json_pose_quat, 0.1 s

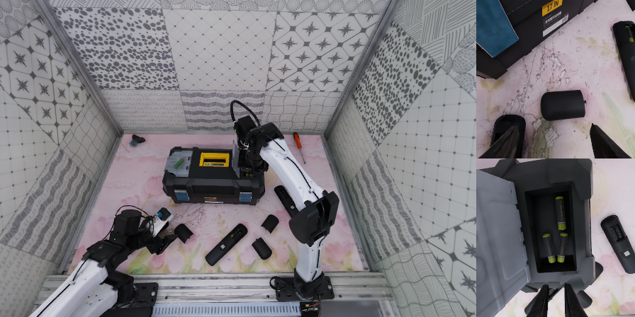R 365 -130 230, 23 2 -97, -15 -99 -6, 14. L 193 180 89, 47 -52 -71, -74 -67 0, 69. Camera -86 -51 896, 60 -4 -80, -3 -100 2
{"right": {"position": [0.365, -0.130, 0.230], "rotation": [0.021, -0.990, 0.076, -0.115], "gripper": 0.014}, "left": {"position": [0.193, 0.180, 0.089], "rotation": [0.153, 0.847, -0.373, 0.346], "gripper": 0.069}}

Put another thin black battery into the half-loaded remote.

{"right": {"position": [0.386, -0.122, 0.223], "rotation": [0.038, -0.993, 0.026, -0.106], "gripper": 0.015}, "left": {"rotation": [0.154, 0.847, -0.374, 0.346], "gripper": 0.070}}
